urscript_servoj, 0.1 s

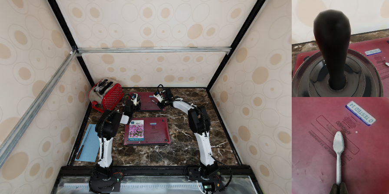R joints 23 135 103 -24 -12 -19, 521 -51 33, 42 41 -81, 70 -72 0, 5. L joints -17 122 58 46 -1 -1, 527 140 80, 92 -27 -30, -28 -96 0, 63. Camera -105 66 907, 63 0 -77, 0 -100 0
servoj([0.3981, 2.3566, 1.7956, -0.4171, -0.2157, -0.3230]) # right
rq_move(241) # right
servoj([-0.2986, 2.1310, 1.0149, 0.8111, -0.0236, -0.0113]) # left
rq_move(83) # left

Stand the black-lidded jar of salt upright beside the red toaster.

servoj([0.3988, 2.3468, 1.8146, -0.4564, -0.2073, -0.3227]) # right
rq_move(255) # right
servoj([-0.2977, 2.1081, 1.0170, 0.7904, -0.0236, -0.0102]) # left
rq_move(119) # left
